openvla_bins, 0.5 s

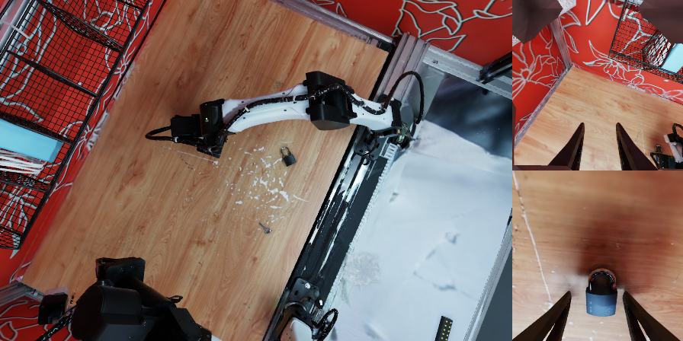R -123 -97 869, -13 3 99, 31 -95 7, 68. L -286 192 536, -77 -13 63, 12 -99 -5, 44. Camera 872, 0 -8 -100

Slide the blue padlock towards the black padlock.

128 128 128 128 128 128 199 154 103 160 127 137 131 126
